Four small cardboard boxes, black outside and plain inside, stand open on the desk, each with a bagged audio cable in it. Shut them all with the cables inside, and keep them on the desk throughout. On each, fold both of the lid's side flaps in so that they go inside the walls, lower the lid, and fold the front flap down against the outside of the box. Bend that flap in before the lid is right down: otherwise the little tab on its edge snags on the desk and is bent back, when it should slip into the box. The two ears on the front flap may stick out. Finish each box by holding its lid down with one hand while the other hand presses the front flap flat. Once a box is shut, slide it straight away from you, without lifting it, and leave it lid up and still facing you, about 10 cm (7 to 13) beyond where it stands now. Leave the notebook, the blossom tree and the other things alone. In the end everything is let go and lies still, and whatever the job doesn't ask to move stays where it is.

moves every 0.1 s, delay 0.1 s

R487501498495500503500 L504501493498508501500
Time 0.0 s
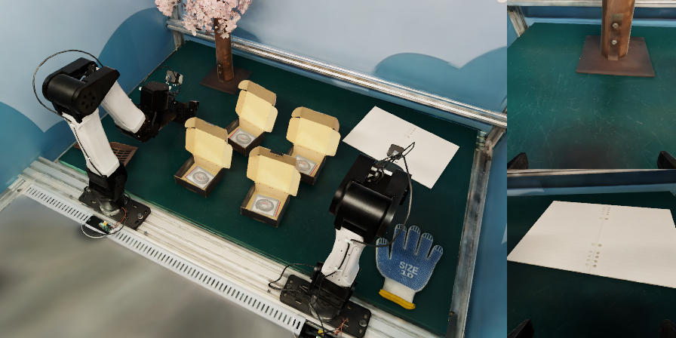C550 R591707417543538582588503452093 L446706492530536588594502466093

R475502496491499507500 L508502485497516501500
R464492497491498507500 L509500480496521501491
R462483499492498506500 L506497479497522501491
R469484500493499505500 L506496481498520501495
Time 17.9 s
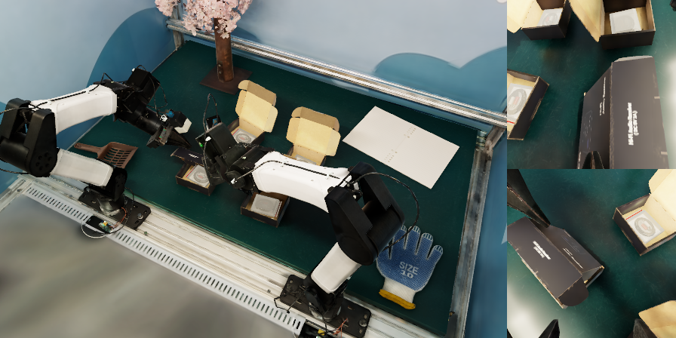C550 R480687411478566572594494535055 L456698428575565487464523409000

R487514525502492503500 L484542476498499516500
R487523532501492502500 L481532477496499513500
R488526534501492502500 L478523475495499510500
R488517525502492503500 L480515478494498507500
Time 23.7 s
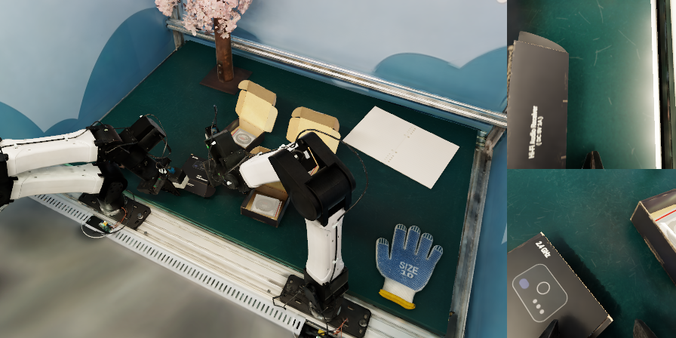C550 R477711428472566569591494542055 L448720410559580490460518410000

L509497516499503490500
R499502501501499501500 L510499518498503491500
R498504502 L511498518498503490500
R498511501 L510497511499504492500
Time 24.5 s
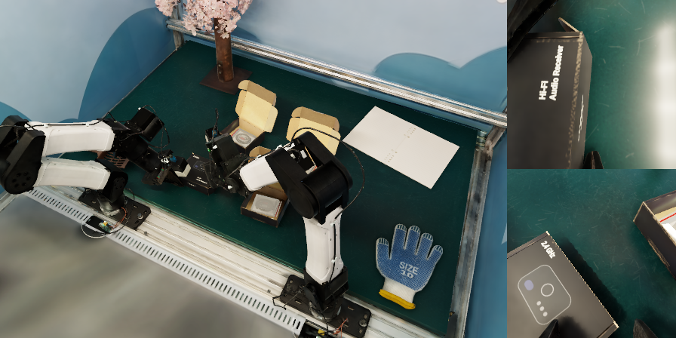C550 R476713429470563572591496542055 L450722418564576488463517409000

R503516496496499497500 L505495500500502496500
R505515493494499495500 L506495502500502496500
R505512494495499495500 L506496503500502496500
R505509495495500496500 L507495504500501496500
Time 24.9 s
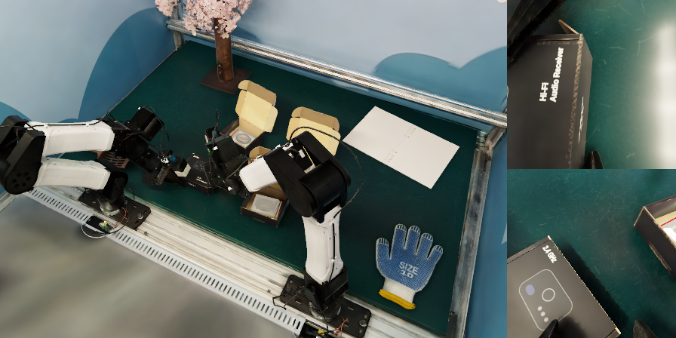C550 R475713429470562572591496542055 L450721418564576487462517409000

R504507495495500496500 L507495505500501496500
R504507495495499496500 L507495505501501496500
R504508495495499496500 L506495505502501496500
R504507495496499496500 L506494505503501496500
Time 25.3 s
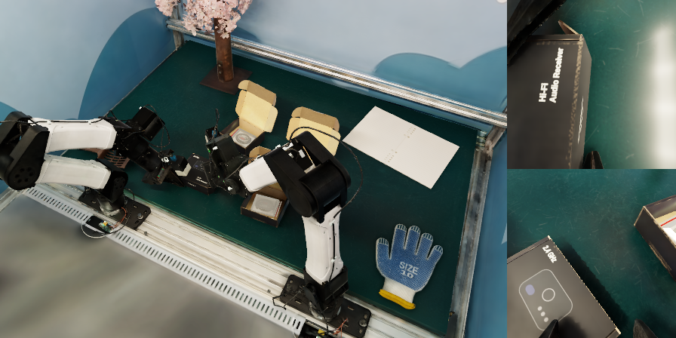C550 R475713429470562572591496542055 L450722418563576485462514409000

R505507495496500496500 L506495505502501496500
R505507495496500496500 L506495505502501496500
R505507495496500496500 L505495504502501497500
R504507495496499496500 L505495503502501497500
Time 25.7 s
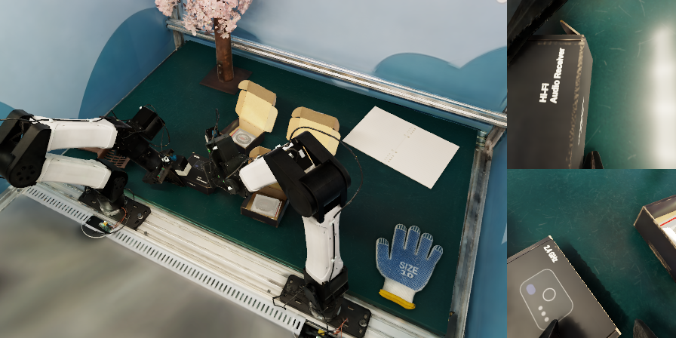C550 R475713430470562572591496542055 L450722418564576485462515409000

R504507495496499496500 L504495503502501497500
R504507495496499497500 L503496501
R504507494497499497500 L502497500
R503507494497499497500 L501498499
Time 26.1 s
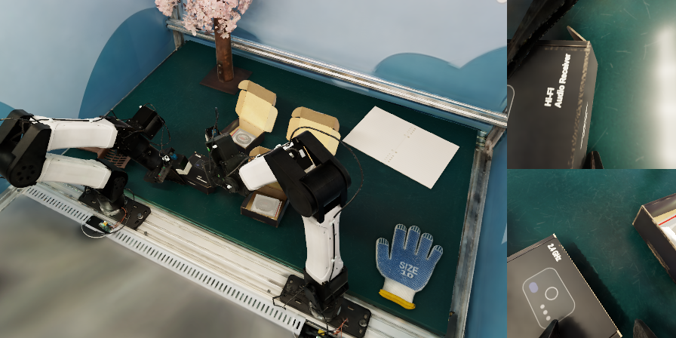C550 R476713430471564571591495541055 L451721419565575487462518409000

R503507495497499497500
R502507495497499498500
R502507496 L499501498
R501506496 L499501498
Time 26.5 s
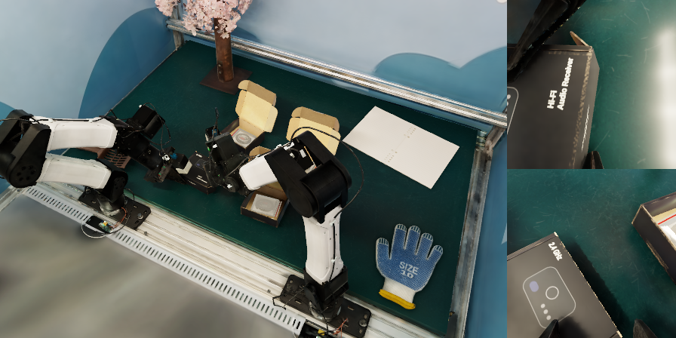C550 R476713430471564571591495541055 L452720419566574487461518410000

R501506496 L499502499
R501506496 L499502499
R501506496 L499502499
R501506496 L499502499
R501506496 L498502499
R501506497 L499502499
R501506496 L499502499
R501506496 L499502499
R501506496 L499501499
R502506497 L499501499
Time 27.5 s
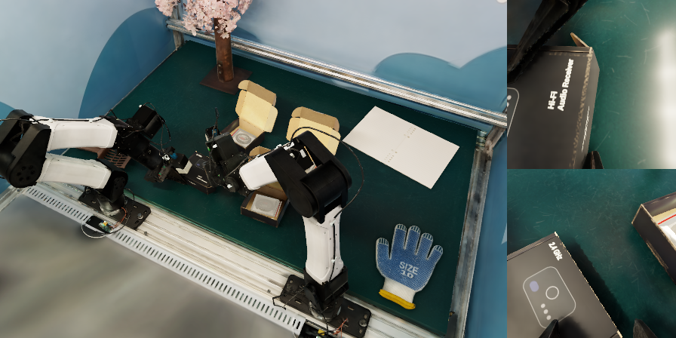C550 R476713429471564571591495541055 L452720419566574486461518410000

R502505497 L499501499
R501505497 L492503486498501502500
R501505496 L485504473496502504500
R503497494497500497500 L478498476495501503500
R506489492496500496500 L470497479492499505500
